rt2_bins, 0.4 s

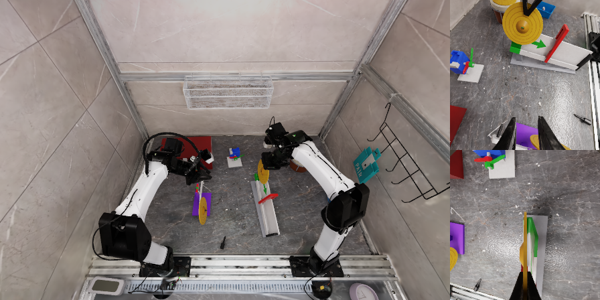R 356 -126 209, 20 20 -96, 14 -97 -17, 3. L 299 135 239, 13 -77 -62, -97 -23 8, 24. Camera -116 60 901, 64 0 -77, 0 -100 0

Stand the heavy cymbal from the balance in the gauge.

0 130 127 126 128 127 129 255 128 128 128 128 128 128 188
